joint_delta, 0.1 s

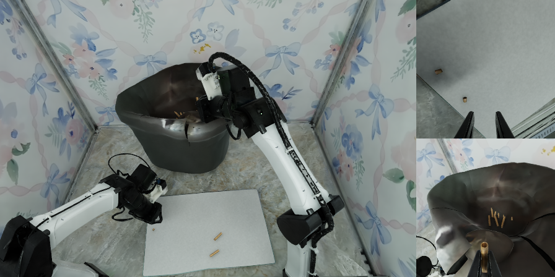R joints 31 107 136 -57 -9 4, 414 -28 430, 67 58 -46, 59 -79 -14, 6. L joints -28 82 54 -53 13 -6, 213 144 81, 0 -27 -96, -41 -88 25, 25. Camera -115 -73 876, 66 3 -75, 0 -100 -4

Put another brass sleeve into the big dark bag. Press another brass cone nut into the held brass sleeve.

R508558516583559476494 L475540486499410488500
